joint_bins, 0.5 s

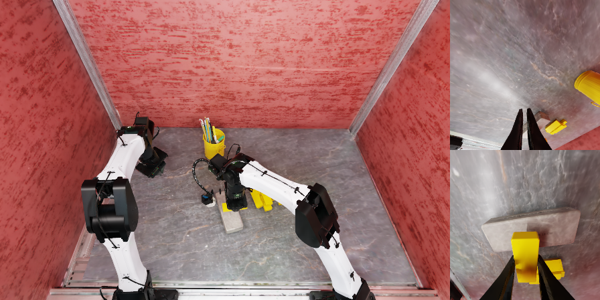R joints 48 132 117 -75 0 -51, 300 25 76, 1 -1 -100, 99 16 1, 29. L joints 3 112 98 -68 7 -53, 404 306 129, 13 -11 -99, 82 -55 17, 5. Camera -103 68 888, 63 -1 -78, 1 -100 1

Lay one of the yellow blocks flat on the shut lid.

132 131 125 134 129 120 63 128 128 128 128 128 128 10
